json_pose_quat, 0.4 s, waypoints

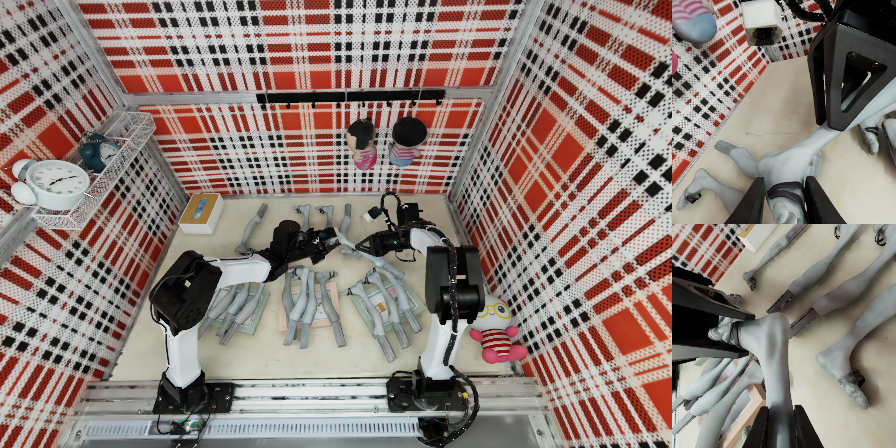R 403 -155 122, 19 85 -49, 67 -48 -57, 20. L 415 -72 138, 49 -81 -33, -85 -36 -39, 27. Camera -128 -83 876, 64 1 -77, -1 -100 -2
{"right": {"position": [0.403, -0.155, 0.122], "rotation": [0.433, -0.820, -0.269, -0.260], "gripper": 0.020}, "left": {"position": [0.415, -0.072, 0.138], "rotation": [0.173, 0.610, -0.540, 0.554], "gripper": 0.027}}

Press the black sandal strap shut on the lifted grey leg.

{"right": {"position": [0.404, -0.156, 0.123], "rotation": [0.430, -0.820, -0.272, -0.264], "gripper": 0.002}, "left": {"position": [0.414, -0.071, 0.137], "rotation": [0.175, 0.615, -0.540, 0.547], "gripper": 0.054}}
